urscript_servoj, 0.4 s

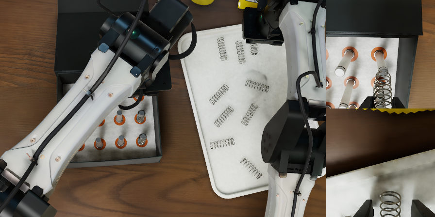R joints -5 155 144 -71 0 -3, 544 -298 19, 14 -2 -99, -4 -100 1, 29. L joints -37 133 129 -79 0 -42, 390 -36 130, 11 -7 -99, 9 -99 8, 14. Camera 158 1 872, 24 -10 -96, 0 -99 11
servoj([-0.0790, 2.7018, 2.5146, -1.2460, -0.0075, -0.0479]) # right
rq_move(172) # right
servoj([-0.6447, 2.3191, 2.2565, -1.3769, 0.0043, -0.7300]) # left
rq_move(215) # left

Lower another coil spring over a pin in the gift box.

servoj([-0.0787, 2.6983, 2.5043, -1.2450, -0.0141, -0.0506]) # right
rq_move(171) # right
servoj([-0.6447, 2.3135, 2.2565, -1.3767, 0.0043, -0.7292]) # left
rq_move(255) # left
